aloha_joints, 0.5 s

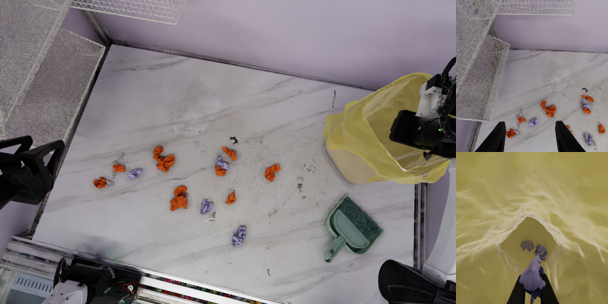R joints -5 131 142 -77 1 -1, 525 -355 213, 42 -7 -91, -10 -99 3, 14. L joints 2 63 93 -67 -2 0, 279 321 389, 80 5 -59, 6 -100 -1, 46. Camera 234 1 770, 25 6 -97, 22 -98 0
[0.044, 1.091, 1.618, -1.166, -0.028, -0.008, 0.50, -0.096, 2.279, 2.482, -1.337, 0.023, -0.016, 0.15]

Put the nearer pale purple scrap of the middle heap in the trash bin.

[0.044, 1.091, 1.618, -1.166, -0.028, -0.008, 0.50, -0.120, 2.440, 2.461, -1.403, -0.104, -0.037, 0.10]
